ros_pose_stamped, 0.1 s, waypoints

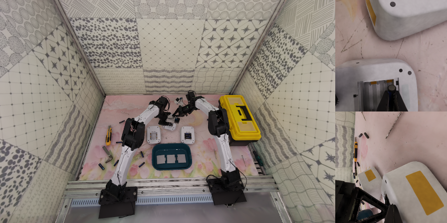R 482 -58 64, -5 83 -56, 27 -53 -81, 0. L 421 -19 42, -4 -46 -89, -88 43 -19, 9. Camera -110 63 902, 60 -7 -80, -9 -100 2
right_pose: {position: {x: 0.4823, y: -0.0580, z: 0.0635}, orientation: {x: -0.873, y: -0.130, z: -0.043, w: 0.468}}
right_gripper: {position: 0.0000}
left_pose: {position: {x: 0.4214, y: -0.0195, z: 0.0424}, orientation: {x: 0.496, y: -0.835, z: 0.193, w: 0.139}}
left_gripper: {position: 0.0091}

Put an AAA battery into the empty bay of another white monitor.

right_pose: {position: {x: 0.4820, y: -0.0616, z: 0.0549}, orientation: {x: -0.883, y: -0.123, z: -0.040, w: 0.450}}
left_pose: {position: {x: 0.4218, y: -0.0177, z: 0.0433}, orientation: {x: 0.495, y: -0.837, z: 0.192, w: 0.134}}
left_gripper: {position: 0.0000}
